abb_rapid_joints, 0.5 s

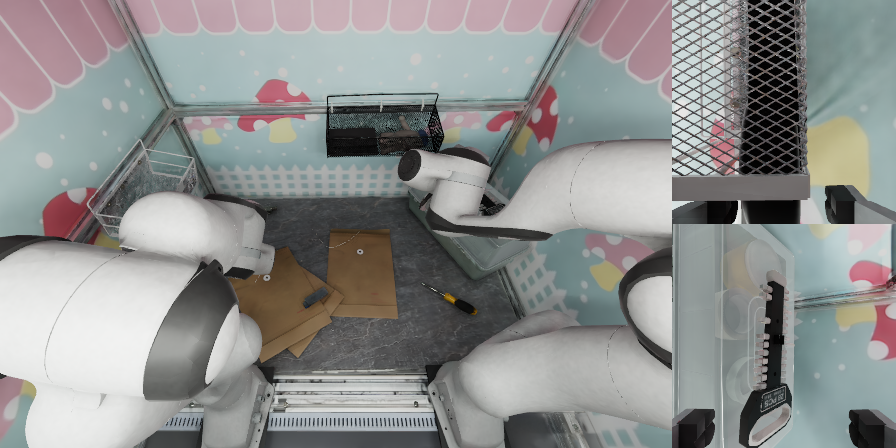R joints 26 -20 -12 -147 -70 116 74, 453 -329 337, 36 -74 -57, 25 -52 82, 77. L joints 24 -23 -36 -172 82 85 -15, 265 482 328, 1 97 24, -1 24 -97, 49. Camera -127 37 887, 63 0 -78, 0 -100 -1
T_ROB_R: MoveAbsJ [25.9,-19.6,-11.7,-146.8,-69.6,115.9,74.0], vmax, fine, tool0;
T_ROB_R: g_MoveTo 77.0;
T_ROB_L: MoveAbsJ [23.9,-22.8,-36.4,-171.8,82.3,85.3,-15.5], vmax, fine, tool0;
T_ROB_L: g_MoveTo 49.1;

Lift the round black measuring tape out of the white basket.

T_ROB_R: g_MoveTo 77.7;
T_ROB_L: MoveAbsJ [24.4,-26.8,-34.1,-173.8,85.3,88.3,-14.2], vmax, fine, tool0;
T_ROB_L: g_MoveTo 51.1;
